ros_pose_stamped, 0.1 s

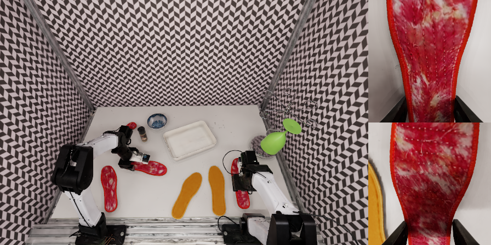R 188 -313 39, 16 -2 -99, -1 -100 2, 57. L 320 219 14, -3 -18 -98, -99 17 0, 59. Camera -117 -56 896, 63 1 -78, -1 -100 -2
right_pose: {position: {x: 0.1876, y: -0.3126, z: 0.0393}, orientation: {x: 0.997, y: -0.006, z: 0.078, w: 0.010}}
right_gripper: {position: 0.0566}
left_pose: {position: {x: 0.3196, y: 0.2191, z: 0.0138}, orientation: {x: 0.643, y: -0.761, z: 0.059, w: 0.069}}
left_gripper: {position: 0.0588}

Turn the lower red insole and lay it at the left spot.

right_pose: {position: {x: 0.1884, y: -0.3082, z: 0.0178}, orientation: {x: 0.996, y: 0.038, z: 0.078, w: -0.002}}
right_gripper: {position: 0.0404}
left_pose: {position: {x: 0.3196, y: 0.2195, z: 0.0138}, orientation: {x: 0.643, y: -0.761, z: 0.058, w: 0.068}}
left_gripper: {position: 0.0390}
